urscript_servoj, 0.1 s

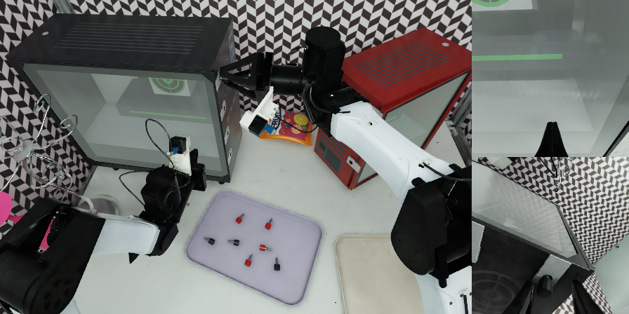R joints 23 128 120 12 -59 -117, 495 67 366, 14 99 3, -50 5 87, 39. L joints -20 106 40 60 -11 -1, 470 169 151, 98 -16 -12, -16 -99 0, 0. Camera 2 -2 725, 62 9 -78, 5 -100 -8
servoj([0.3954, 2.2354, 2.0980, 0.2050, -1.0279, -2.0445]) # right
rq_move(148) # right
servoj([-0.3436, 1.8546, 0.7061, 1.0424, -0.1847, -0.0174]) # left
rq_move(255) # left

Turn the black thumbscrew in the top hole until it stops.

servoj([0.3832, 2.2275, 2.0872, 0.1744, -1.0328, -2.0565]) # right
rq_move(149) # right
